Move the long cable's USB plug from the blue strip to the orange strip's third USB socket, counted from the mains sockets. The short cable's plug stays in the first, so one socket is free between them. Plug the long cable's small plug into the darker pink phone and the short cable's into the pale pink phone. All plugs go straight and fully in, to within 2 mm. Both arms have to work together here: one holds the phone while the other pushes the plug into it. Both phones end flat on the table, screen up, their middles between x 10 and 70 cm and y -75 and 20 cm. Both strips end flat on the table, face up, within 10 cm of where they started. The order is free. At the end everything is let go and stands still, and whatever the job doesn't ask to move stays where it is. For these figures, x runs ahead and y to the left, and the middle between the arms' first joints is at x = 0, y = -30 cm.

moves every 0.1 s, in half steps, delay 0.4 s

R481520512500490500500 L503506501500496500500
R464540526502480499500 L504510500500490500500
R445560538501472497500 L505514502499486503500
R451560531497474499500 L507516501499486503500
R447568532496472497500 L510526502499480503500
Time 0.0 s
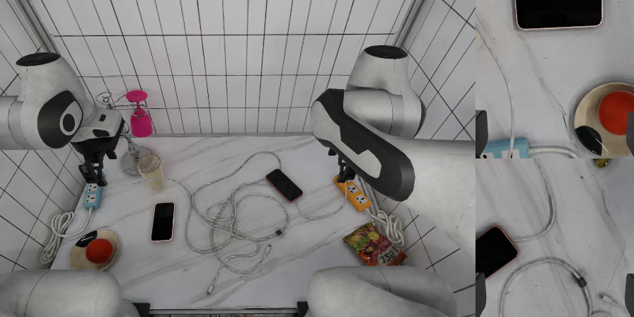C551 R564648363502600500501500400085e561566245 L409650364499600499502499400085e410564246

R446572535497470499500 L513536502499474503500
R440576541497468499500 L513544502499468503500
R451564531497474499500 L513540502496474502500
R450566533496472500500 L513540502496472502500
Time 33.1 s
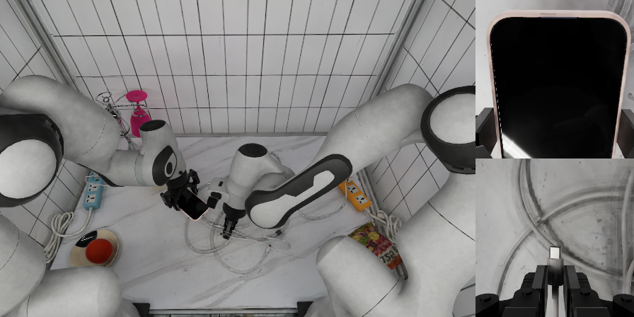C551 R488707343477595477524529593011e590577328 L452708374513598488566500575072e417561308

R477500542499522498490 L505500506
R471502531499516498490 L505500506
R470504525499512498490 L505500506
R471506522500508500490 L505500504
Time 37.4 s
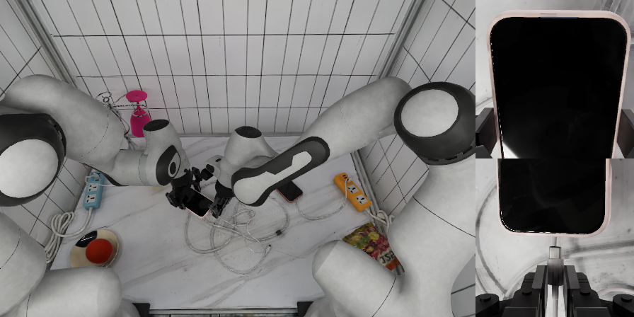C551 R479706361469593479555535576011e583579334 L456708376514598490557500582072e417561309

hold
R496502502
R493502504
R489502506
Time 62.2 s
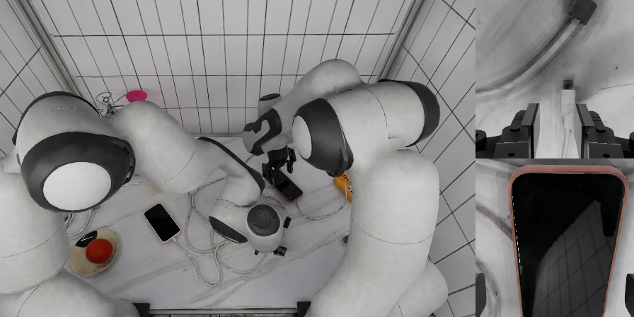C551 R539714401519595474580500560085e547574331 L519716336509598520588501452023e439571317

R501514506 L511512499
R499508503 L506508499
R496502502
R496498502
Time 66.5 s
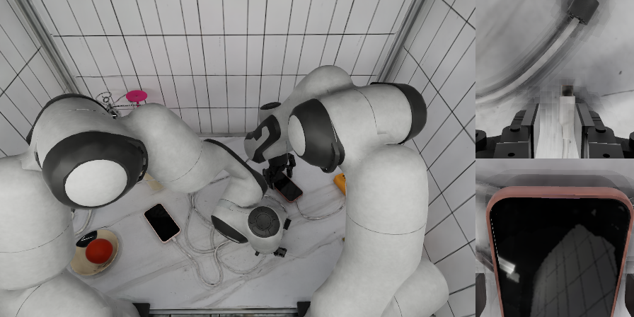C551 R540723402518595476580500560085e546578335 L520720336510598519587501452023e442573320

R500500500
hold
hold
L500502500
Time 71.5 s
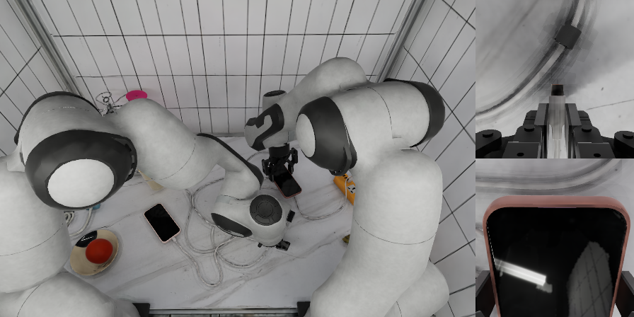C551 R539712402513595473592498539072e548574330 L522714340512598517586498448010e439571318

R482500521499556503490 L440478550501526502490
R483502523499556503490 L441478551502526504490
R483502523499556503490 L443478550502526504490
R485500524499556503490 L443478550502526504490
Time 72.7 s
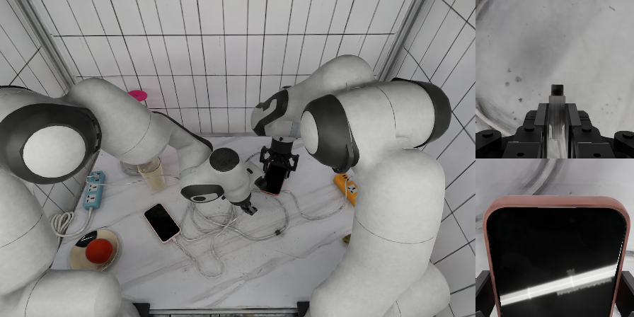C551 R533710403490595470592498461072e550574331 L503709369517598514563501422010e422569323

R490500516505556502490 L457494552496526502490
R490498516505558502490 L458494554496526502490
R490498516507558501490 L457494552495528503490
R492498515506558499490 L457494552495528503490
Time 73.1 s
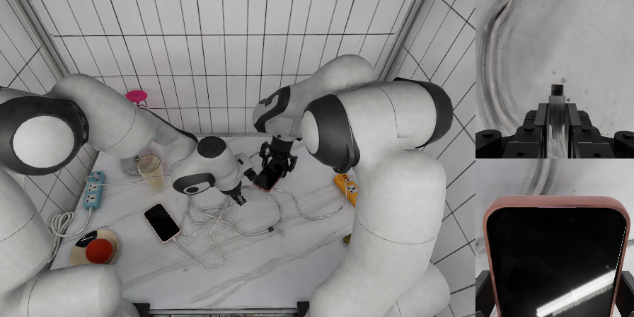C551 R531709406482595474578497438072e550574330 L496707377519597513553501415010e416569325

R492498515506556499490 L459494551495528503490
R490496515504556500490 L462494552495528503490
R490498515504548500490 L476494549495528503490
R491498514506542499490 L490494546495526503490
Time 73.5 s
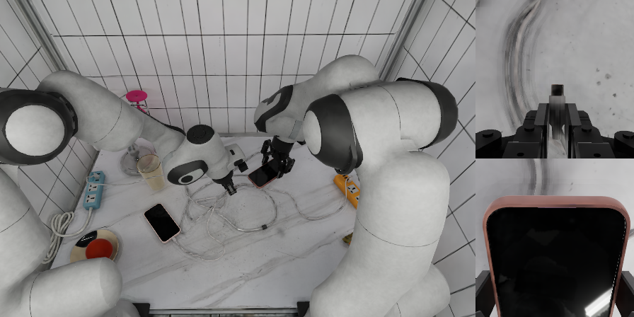C551 R529709407476595480558498419072e551573329 L490706386521597512543502410010e410572329

R495500512506528499490 L512494532494520501490
R498500510506518499490 L527494517494514501490
R500500509506510499490 L532494506494510501490
R501502511506508499490 L531496499495508503490
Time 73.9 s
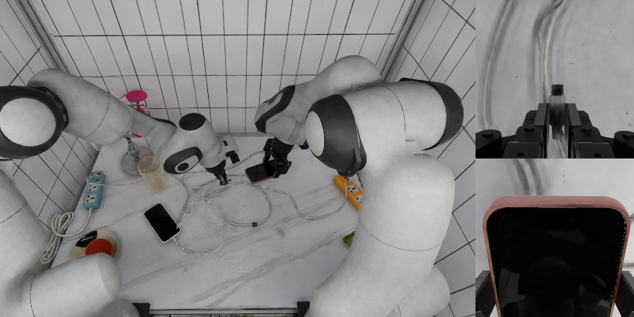C551 R528708408472595486537497407072e551571327 L485706396521597510533502406010e404575333

R502502512506506499490 L524496499496506502490
R502502512506506499490 L518496500496504502490
R501502511504504500490 L513496500496504505490
R501502506 L512496501496502505490
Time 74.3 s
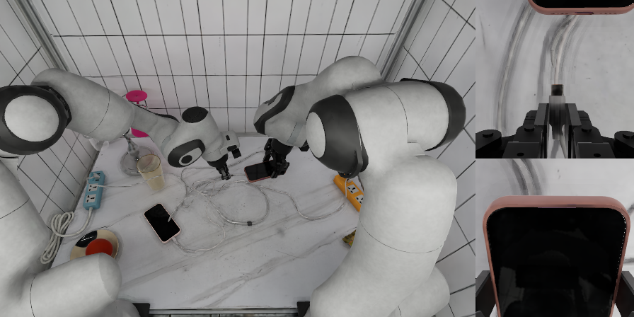C551 R527708408472595488530497404072e551571326 L488706400522597508529502404010e403578336

R500502504 L513496500496502505490
L508496498
L503496496
L498496496
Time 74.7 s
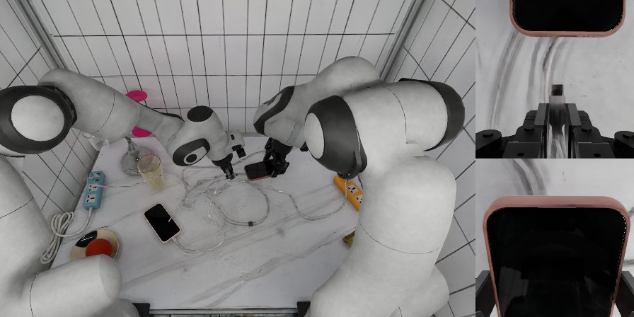C551 R527708409472596491527499404072e550571326 L491706401523597508527502404010e404579338

L495496496
L497496495
L497496495
L497494495
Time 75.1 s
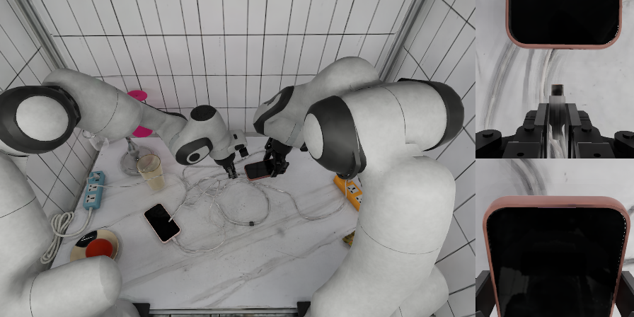C551 R527708409472596492526499404072e550571326 L493706401523597508526502404010e405580338

L498494496
L496494497
L497494499
L497494499
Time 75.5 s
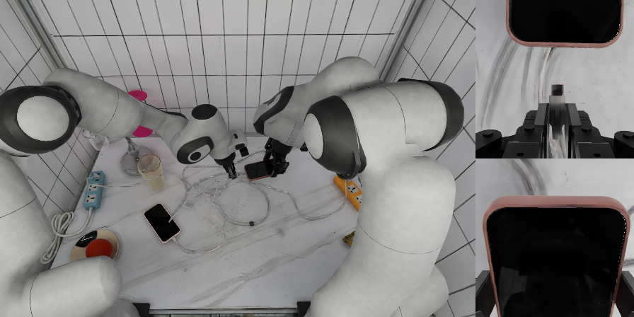C551 R527708409472596492527500404072e550571326 L493706401522597506528500404010e405580339

L497494499
L496496500
L496498500
L496500497
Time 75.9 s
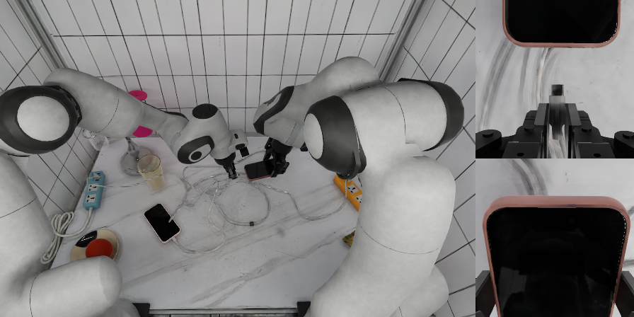C551 R527708409472596492527500404072e550571326 L493706401521598505526500404010e405580339

L496500497
L498502496
L498502496
L498502496
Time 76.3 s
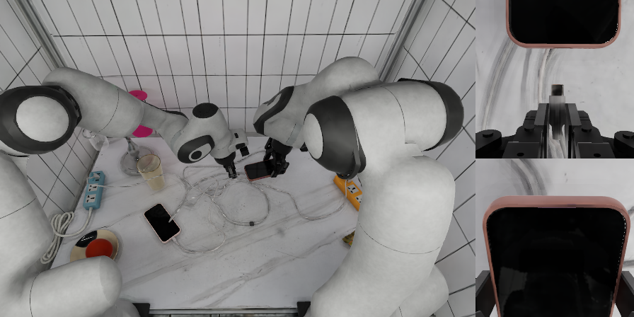C551 R527708409472596492527500404072e550571326 L493705401521598506526500403010e406579338

L498502496
hold
hold
hold
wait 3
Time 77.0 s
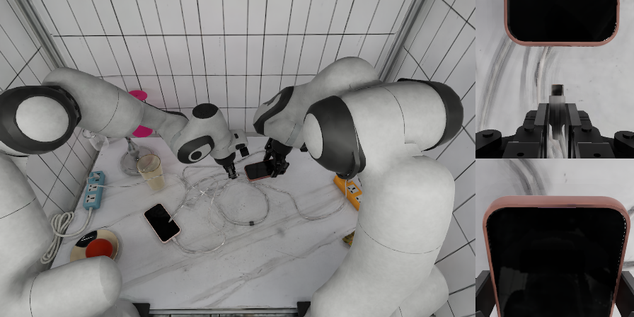C551 R527708409472596492527499404072e550571326 L493705401521598506526500403010e406579338

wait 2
L510500502
L515500503
L520500503501500497490
L525500505
L531502507
L534502509
L532502513500498496490
L525504514
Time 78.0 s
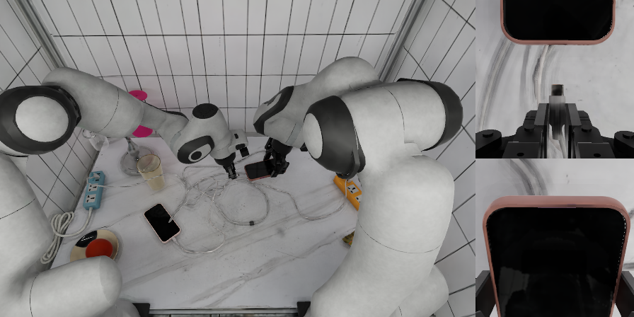C551 R527708410472596492527500404072e550571326 L493705400521598506526500403010e406579338

L518506513
L515508512
L515508512
L515510510
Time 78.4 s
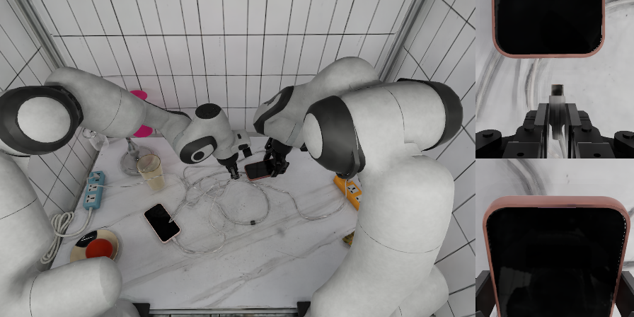C551 R527708410472596492527500404072e550571326 L495705400521598506525501403010e407579338

L514510509
L509508504
L505504502
hold
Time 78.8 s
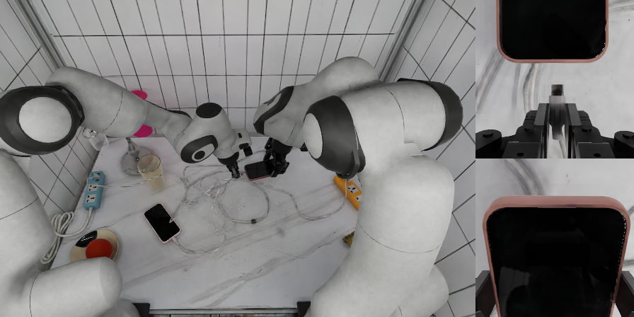C551 R527708410472596492527500404072e550571326 L496704401521597506526501403010e407579338

hold
L498496501
L497498499
L497498499
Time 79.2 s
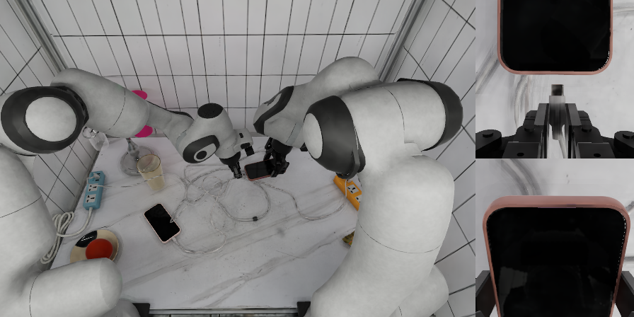C551 R527708410472596492527500404072e550571326 L498706401523597505526499404010e408581340

L497498499
L497498499
L497498499
L497498499
L497498499
L497498499
L497498499
L497498499
L497498499
L497498499
L497498499
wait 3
L498500496
L498500496
hold
hold
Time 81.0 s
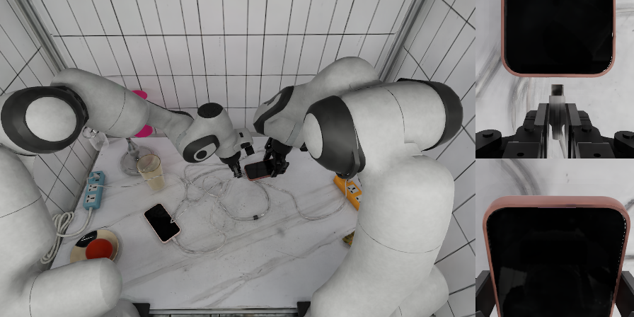C551 R527708409472596492527500404072e550571326 L498705402523597506526500403010e408581340

hold
hold
hold
L501500502
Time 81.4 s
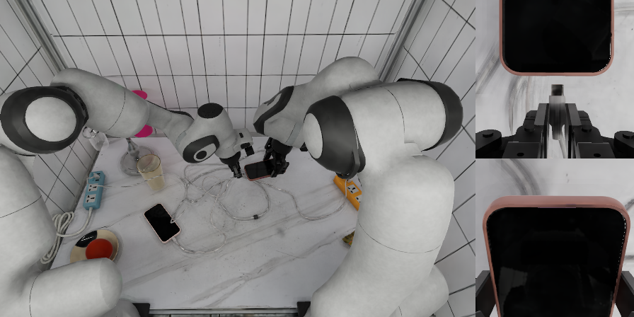C551 R527708409472596492527500404072e550571326 L498705402523597506526500403010e408581340

L503502501
L508502503
L511502503
L515502503
L519502506
L517502507
L514502509
L510502511
L508502511
L508502511
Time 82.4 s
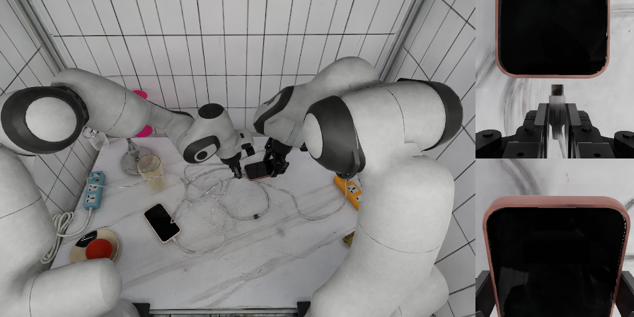C551 R527708409472596492527500404072e550571327 L498705401522597506526500403010e408581340

L508502507
L509504504
R498500496 L507502501
R498500496 L507502501
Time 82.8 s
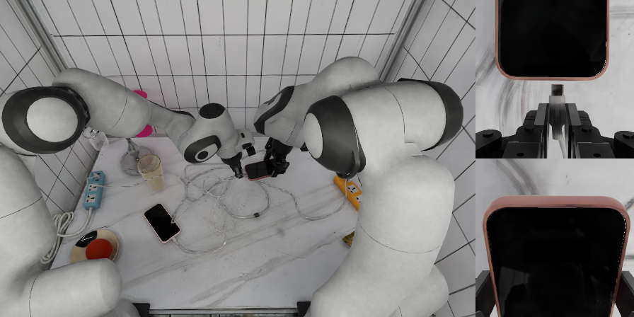C551 R527708410472596492527500404072e550571327 L499705401522597506526500404010e409581340

L506502499
hold
hold
hold
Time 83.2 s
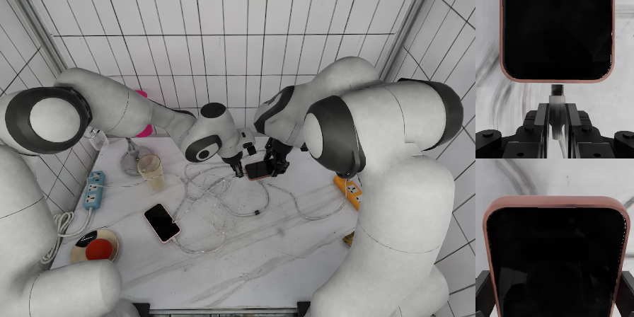C551 R527708410472595492527500404072e550571327 L499705402522597506526500404010e409581340

L509498500
L515496503500500496490
L523492506
L531490507501500493490
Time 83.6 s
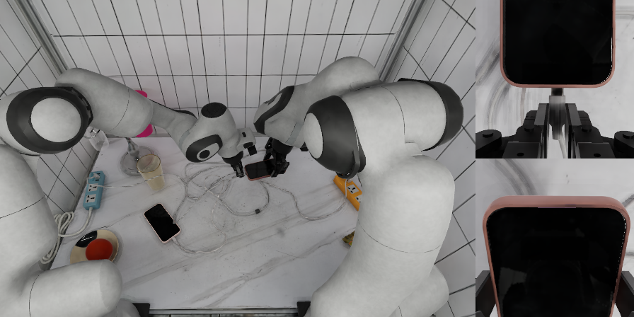C551 R527708410471595492527500404072e550571327 L500706402522597506526500403010e409581340

L537488510503500492490
R494500497 L544484511503500492490
R494500497 L548482513503500492490
R491502496 L550482514503500492490
R491502496 L545482512504500491490
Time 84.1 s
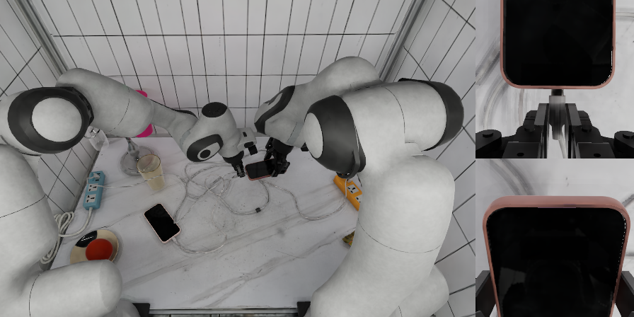C551 R528708410472596492527500404072e550571327 L501706403523597506526500403010e409582341

R488502495 L548480513504500491490
R485502492 L550480514503498489490
R483502493 L554478517503498489490
R480502492 L553478515503498489490
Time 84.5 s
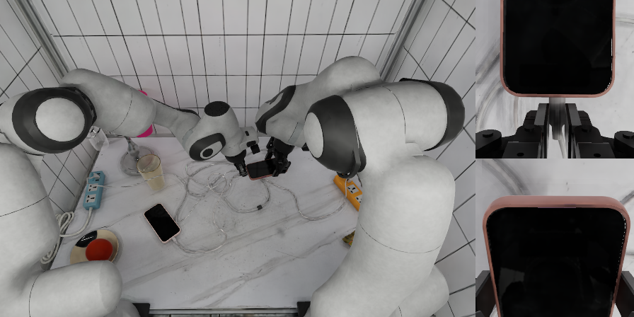C551 R529708410472596492526500404072e550571327 L503705403523597506526499403010e410583342

R477502492 L553478515503500489490
R475502491 L553476515505500488490
R474502489 L550476514505498488490
R472502490 L550476514505498488490
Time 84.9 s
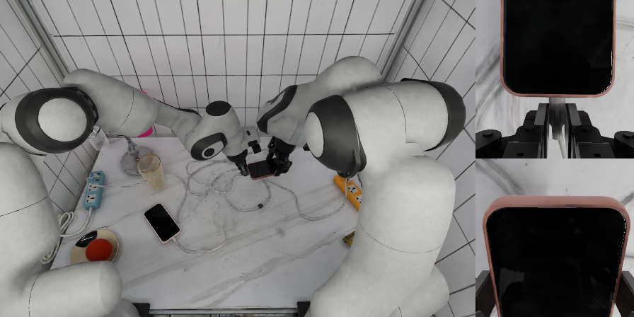C551 R530708410472596492526500403072e551571327 L504705404523597506526499403010e411584342

R471502488 L549476512505498488490
R471502488 L549476512505500488490
R471502488 L549476512505500488490
R471502488 L549476512505500488490
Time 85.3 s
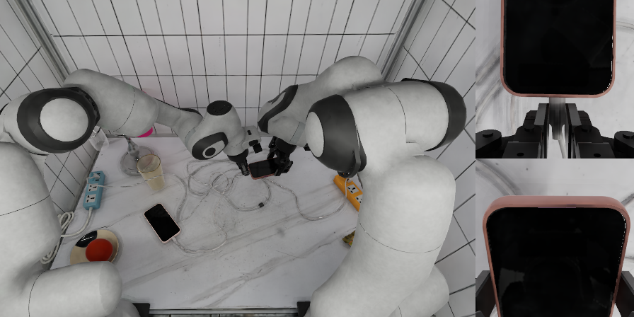C551 R531708411472596493526500403072e551571327 L505705404523597506526499403010e411584343

R471502488 L549476512505500488490
R471502488 L549476512505500488490
R471502488 L549476512505500488490
R471502488 L549476512505500488490
R471502488 L533480507504500491490
R471502488 L517484502503500494490
R471502488 L505488497
R471502488 L495490494503500496490
R471502488 L486492491
R471502488 L486492491
R475500491 L482492491502500499490
R477500492 L480492492
R480498492 L477492492
R483498493 L474494489
R483498493 L469494489502500499490
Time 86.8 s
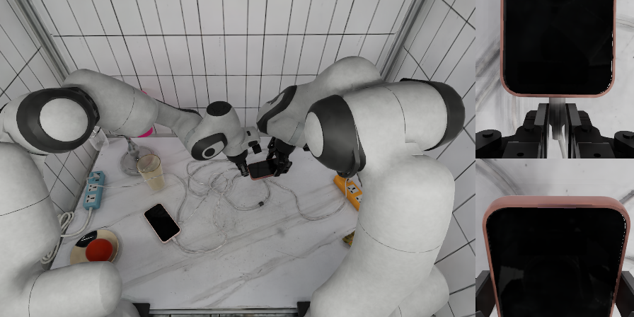C551 R530708410472596492526500404072e551571327 L504706404523597505526499403010e411584343

R486498494 L469496489
R489498497 L472496490
R494498497 L477494492
R496498497 L480494492
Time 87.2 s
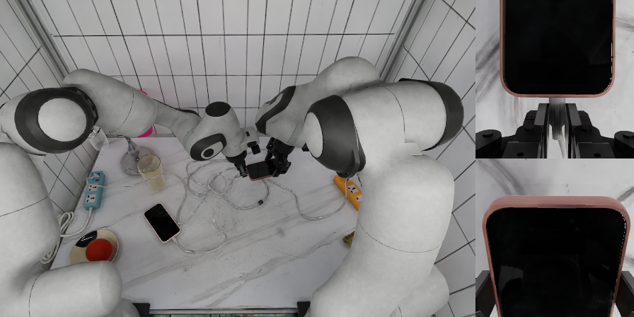C551 R529709410472596492527500404072e550571327 L503706403523597505526499404010e410583342

R499496498 L481494494
L481494494
L483494493
L483494493
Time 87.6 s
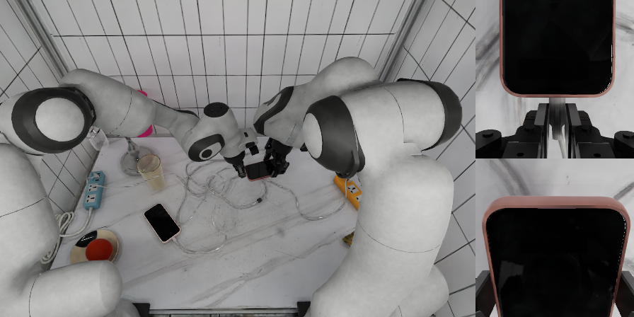C551 R527709410472596492528500404072e550571327 L501706403522597505527499404010e410583342

L483494493
L481494494502500499540
L478494493502500499540
L480494492502500499540
R504500500 L480494492503502501540
R509504500 L461488486503502501537
R511506499 L442484481503502501528
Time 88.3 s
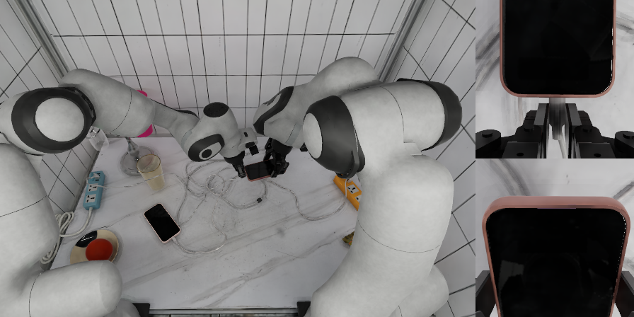C551 R527708409472596491527499404072e550571327 L501706403522597505527499404015e410583342

R510506502 L418476473503500501520
R509504504 L402468464503496501511
R508502507 L404466460
R509502509 L428446454502486504500
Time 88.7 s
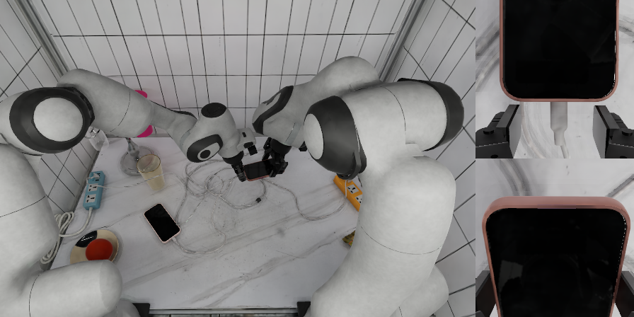C551 R526708409471595491527499404072e550571326 L500706402523597505527499404050e409582341

R508502507 L453428450501476506500
R506502508 L472426451501474506500
R507502492 L481418451505470509500
R508504477502504499490 L478418450503464510500
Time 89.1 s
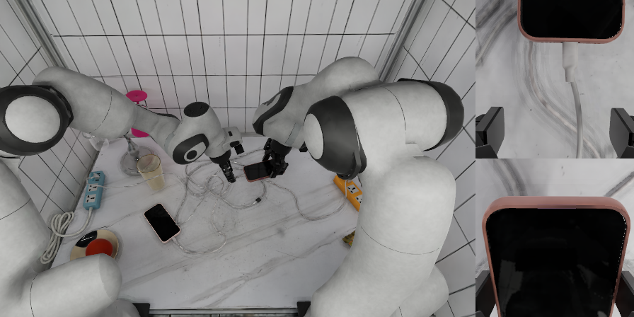C551 R526708408471595491527499404072e550571326 L490703401525597506528498404065e404577336

R510504468 L473428453502464512500
R514504441502508499490 L465444460501468515500
R516502419503510501490 L460464467500472518500
R517498412503510501490 L460480471499478516500
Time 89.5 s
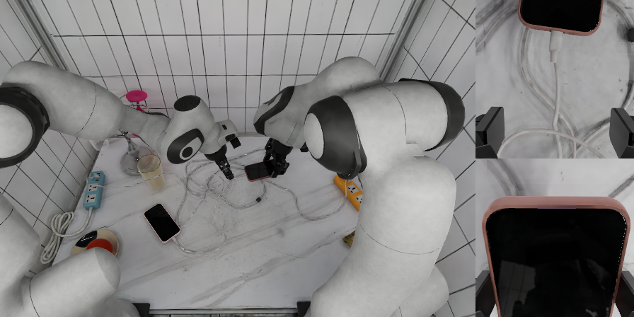C551 R527708408471595491526499404072e550570326 L489690396527596508540497409065e404568322

R516496401503510501490 L465498480499484514500
R516496397504510500490 L469510485497488511500
R513494405504508500490 L476514488496494509500
R513496400504508500490 L478516489496496509500
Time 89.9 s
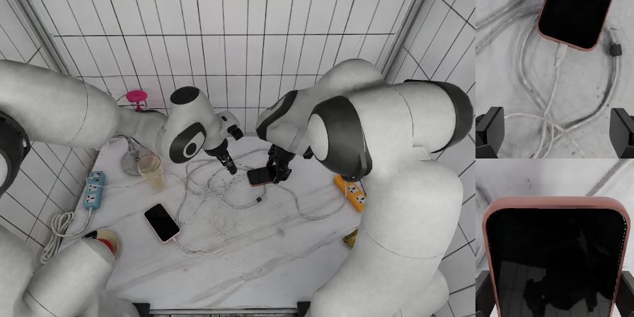C551 R530710402471595492521498402072e551569323 L489678391525596513553498415065e409560307

R515496399504508500490 L482516487497498508500
R514496407504508500490 L485516488497498506500
R517496403504508498490 L485514490497498506500
R518494400504508498490 L490510494
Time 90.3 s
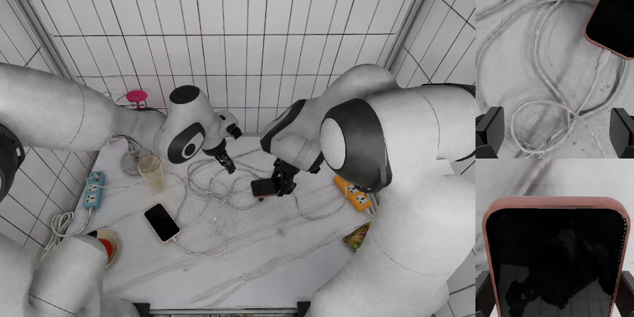C551 R533711389470595494515498401072e553565316 L487677390522596515557499418065e410559303

R515494408504508498490 L495504498
R515494404504508500490
R517496403504508500490
R515496408504506500490
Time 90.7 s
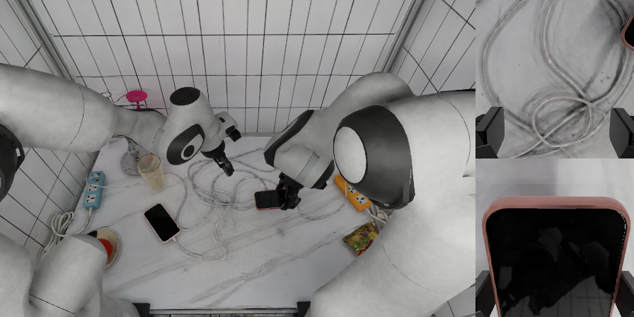C551 R535712376470595496508498400072e555561308 L485678389520597513557499418065e410559303

R514512416504506500490
R509522427505504497490
R509530439
R504530452503498496490
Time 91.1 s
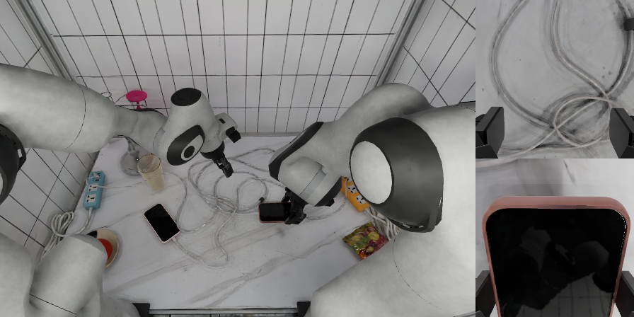C551 R538712363470595497501498400072e557559301 L485679389519597513558500418065e410559303

R501532472
R500536487502496495490
R500538496500494496490
R498540501499494494490
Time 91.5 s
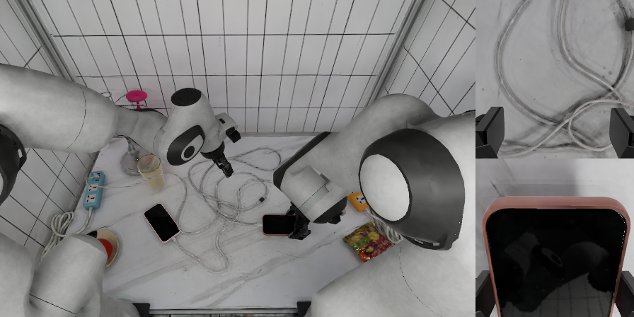C551 R540715352469595501496499400072e558558297 L485679389519597513558500418065e410559303

R498538505499494494490
R497534508500494496490
R497532506500494496490
R495530507500494496490
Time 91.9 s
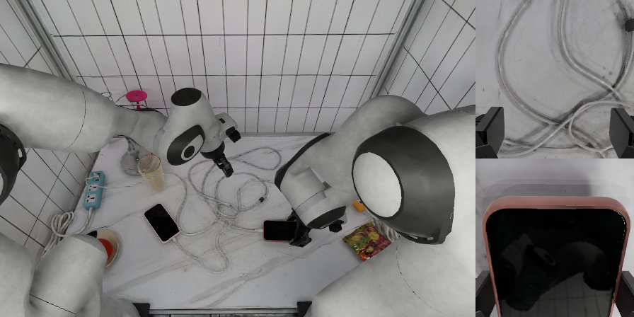C551 R541718349468595502495500400072e556559300 L485679389519597513558500418065e410559303

R495530507498494496490
R495526507497492495490
R497520506498494496490
R496516505500494496490
